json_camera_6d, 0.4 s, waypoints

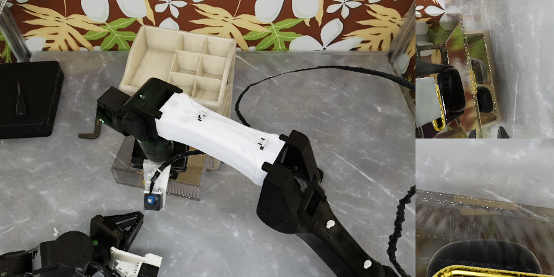R -89 55 775, 4 39 92, -100 -7 7, 59. L -138 158 705, 56 -38 74, -23 78 58, 16. Camera 779, 0 -57 -82
{"right": {"position": [-0.089, 0.055, 0.775], "rotation": [-0.086, 0.917, -0.389, -0.996, -0.065, 0.066], "gripper": 0.059}, "left": {"position": [-0.138, 0.158, 0.705], "rotation": [0.797, 0.494, -0.347, -0.233, 0.782, 0.578], "gripper": 0.016}}

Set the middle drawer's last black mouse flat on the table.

{"right": {"position": [-0.092, 0.026, 0.719], "rotation": [-0.116, 0.937, -0.330, -0.989, -0.138, -0.045], "gripper": 0.054}, "left": {"position": [-0.138, 0.158, 0.705], "rotation": [0.797, 0.494, -0.347, -0.233, 0.782, 0.578], "gripper": 0.016}}
